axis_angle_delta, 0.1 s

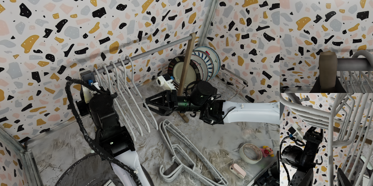R 437 90 349, 49 86 15, 30 -1 -95, 40. L 568 249 416, 100 -7 -1, -7 -100 -1, 17. Camera 134 338 870, 52 -37 -77, -56 -83 1

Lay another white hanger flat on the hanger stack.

right position: 0.7 0.3 -0.4; rotation: -0.07 0.63 -0.78 1.9; gripper: 1.2
left position: 0.0 0.0 0.0; rotation: -0.04 -0.90 0.44 0.2; gripper: 0.0
